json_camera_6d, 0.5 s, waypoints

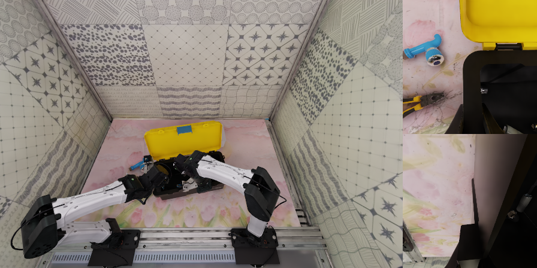R 25 240 790, 25 52 82, -20 -80 57, 17. L -227 206 827, -7 -5 100, 99 -15 6, 20. Camera 884, 0 -63 -77
{"right": {"position": [0.025, 0.240, 0.790], "rotation": [-0.948, 0.306, 0.090, -0.204, -0.799, 0.566], "gripper": 0.017}, "left": {"position": [-0.227, 0.206, 0.827], "rotation": [-0.149, -0.987, -0.061, 0.986, -0.153, 0.062], "gripper": 0.020}}

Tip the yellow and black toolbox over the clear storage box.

{"right": {"position": [0.027, 0.230, 0.774], "rotation": [-0.949, 0.305, 0.079, -0.210, -0.800, 0.563], "gripper": 0.000}, "left": {"position": [-0.234, 0.192, 0.807], "rotation": [-0.121, -0.990, -0.070, 0.986, -0.128, 0.108], "gripper": 0.000}}
